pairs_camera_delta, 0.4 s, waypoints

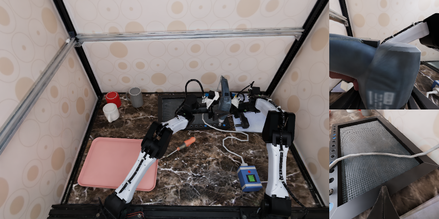R 369 4 1092, -72 14 68, 42 -69 59, 0. L 309 -14 914, 99 -7 -14, -4 78 -62, 76. Camera 877, -3 -65 -76

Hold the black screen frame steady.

R: position x=+2 y=+10 z=+7 rotation rx=-1.6 ry=+1.6 rz=-0.6 | L: position x=-1 y=-7 z=-9 rotation rx=+2.0 ry=+1.0 rz=-1.1 grip=-40
